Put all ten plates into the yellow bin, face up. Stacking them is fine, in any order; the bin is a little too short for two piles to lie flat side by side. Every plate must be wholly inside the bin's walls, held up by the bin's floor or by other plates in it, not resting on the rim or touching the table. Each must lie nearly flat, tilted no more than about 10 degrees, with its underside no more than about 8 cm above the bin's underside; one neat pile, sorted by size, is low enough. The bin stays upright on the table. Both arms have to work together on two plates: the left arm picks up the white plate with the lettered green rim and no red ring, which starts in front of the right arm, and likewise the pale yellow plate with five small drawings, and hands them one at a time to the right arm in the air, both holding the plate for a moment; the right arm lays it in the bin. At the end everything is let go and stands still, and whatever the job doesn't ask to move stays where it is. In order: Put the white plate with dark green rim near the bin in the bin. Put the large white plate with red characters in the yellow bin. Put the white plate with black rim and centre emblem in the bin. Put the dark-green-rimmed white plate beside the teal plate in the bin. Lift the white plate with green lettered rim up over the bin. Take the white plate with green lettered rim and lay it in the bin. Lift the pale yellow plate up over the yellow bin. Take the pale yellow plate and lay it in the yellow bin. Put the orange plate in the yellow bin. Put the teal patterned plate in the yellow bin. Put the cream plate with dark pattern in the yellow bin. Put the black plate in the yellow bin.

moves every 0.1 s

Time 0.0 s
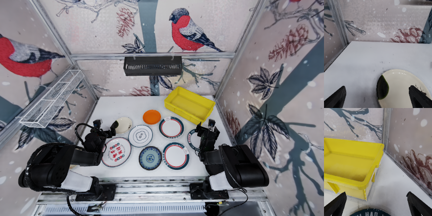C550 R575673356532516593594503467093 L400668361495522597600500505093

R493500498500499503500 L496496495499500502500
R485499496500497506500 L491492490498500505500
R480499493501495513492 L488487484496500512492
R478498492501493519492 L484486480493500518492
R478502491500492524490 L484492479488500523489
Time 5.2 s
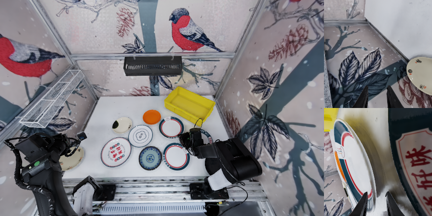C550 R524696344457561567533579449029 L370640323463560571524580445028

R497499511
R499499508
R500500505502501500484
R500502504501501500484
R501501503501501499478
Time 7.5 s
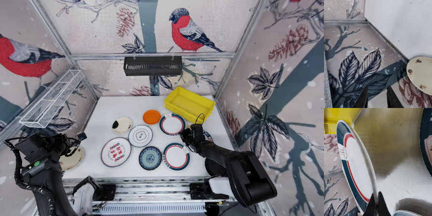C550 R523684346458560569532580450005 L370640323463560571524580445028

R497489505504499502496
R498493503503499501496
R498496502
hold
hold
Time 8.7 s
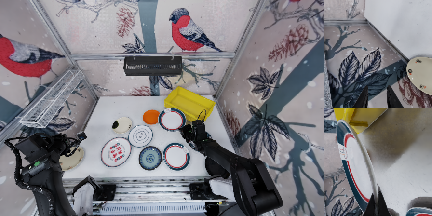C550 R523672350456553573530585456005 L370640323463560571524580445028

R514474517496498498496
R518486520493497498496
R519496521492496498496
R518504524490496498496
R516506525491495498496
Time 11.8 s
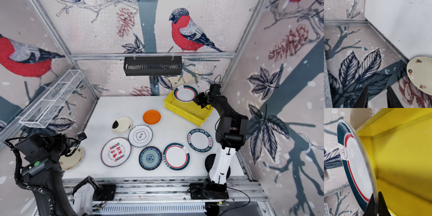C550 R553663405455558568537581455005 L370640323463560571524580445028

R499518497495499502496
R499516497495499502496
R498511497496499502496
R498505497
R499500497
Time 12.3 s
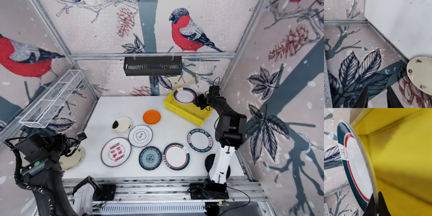C550 R553667404454560565536580452005 L370640323463560571524580445028

R499499498
hold
hold
hold
hold
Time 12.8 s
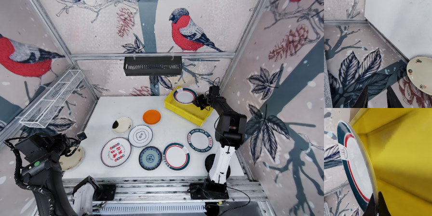C550 R553668404453560565536580452005 L370640323463560571524580445028

R501498500
R502506503
R503514505500499499496
R503529506499498498496
R502542506499497498496
R501546505499497498496
R501533503500497498496
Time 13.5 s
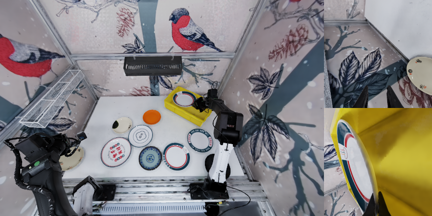C550 R554678405453563562538578450005 L370640323463560571524580445028

R500528501
R500525501
R500527500
R500528499
R500527498
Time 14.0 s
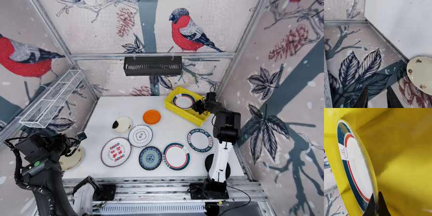C550 R554684405452563562539578451005 L370640323463560571524580445028

R500522499
R500519499
R500518499
R499520498
R499521498
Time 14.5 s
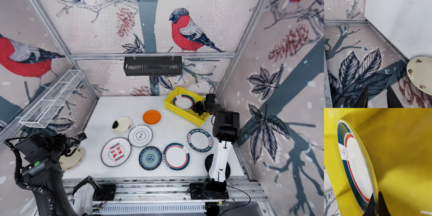C550 R554689406452562562539578452005 L370640323463560571524580445028

R499519497
R499516497
R499512497
R499511497
R499511497
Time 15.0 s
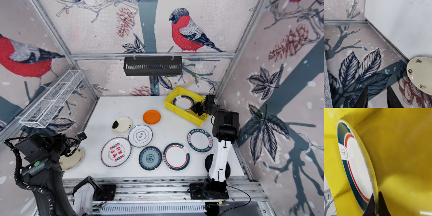C550 R554690406452562562539578452005 L370640323463560571524580445028

R499511497
R499511497
R499508497
R500503498
R500501499
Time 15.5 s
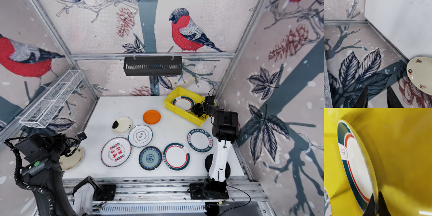C550 R554693405452562562539578452005 L370640323463560571524580445028

hold
hold
R500500499499500500514
R500500499499500500512
R500500499499500500509
hold
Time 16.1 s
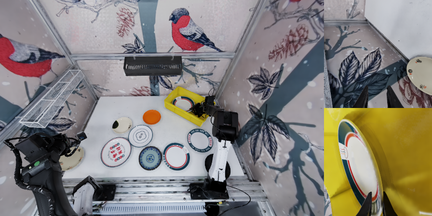C550 R554693405451562562539579452017 L370640323463560571524580445028

hold
hold
R500501500494500495500
R500501500489500490500
R502499500490501490500
R503501496493501492500
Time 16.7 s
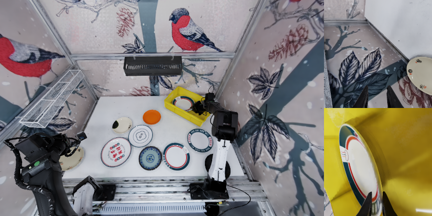C550 R555691406455567559543574449017 L370640323463560571524580445028

R503504489493501496500
R505501488495501497500
R508494489497501497500
R508489489499501497500
R507479488
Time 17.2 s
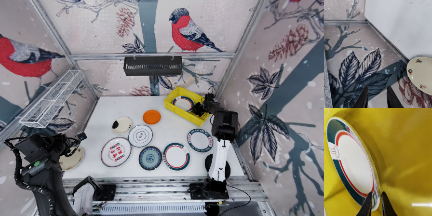C550 R555693403455571554545571445017 L370640323463560571524580445028

R506469487
R500456487
R494449486
R487447482
R484449479
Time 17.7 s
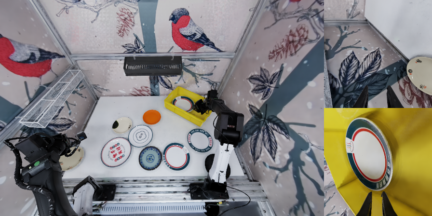C550 R555678399456570557546572447017 L370640323463560571524580445028

R471454470498500499500
R462457464498498500500
R460470461498497500500
R463479463499497500500
R467488467499498500500
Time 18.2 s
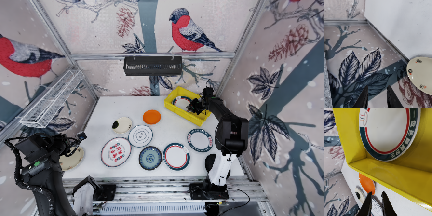C550 R541666388451569553548572450017 L370640323463560571524580445028

R469492470500498500500
R468491473502498499500
R468490474503498499500
R468488475504498500505
R468489475504498500505
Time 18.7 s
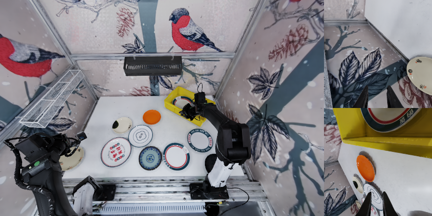C550 R527666374446570548551572453018 L370640323463560571524580445028

R469490475504498500500
R468490475504498500500
R468490475504498500500
R469490476505499500500
R469491476504499501500
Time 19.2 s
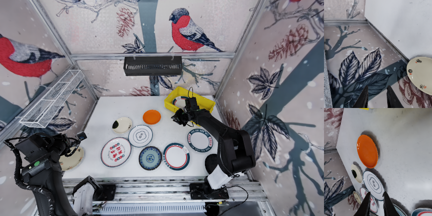C550 R511666361441568543554573459021 L370640323463560571524580445028

R470492476504499501500
R470491477504499501500
R469492477504499501505
R469492477504500501505
R469493477504500501500
